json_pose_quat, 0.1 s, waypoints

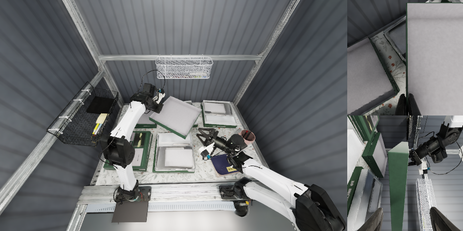R 270 -84 247, 56 83 1, -1 0 100, 61. L 476 163 241, 52 -28 -80, -52 -85 -4, 2. Camera -46 68 798, 63 0 -78, -1 -100 -1
{"right": {"position": [0.270, -0.084, 0.247], "rotation": [0.208, 0.205, 0.675, 0.678], "gripper": 0.061}, "left": {"position": [0.476, 0.163, 0.241], "rotation": [0.067, 0.912, -0.265, 0.306], "gripper": 0.002}}

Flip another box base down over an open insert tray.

{"right": {"position": [0.269, -0.084, 0.248], "rotation": [0.208, 0.203, 0.675, 0.679], "gripper": 0.062}, "left": {"position": [0.491, 0.161, 0.253], "rotation": [0.063, 0.900, -0.261, 0.344], "gripper": 0.000}}
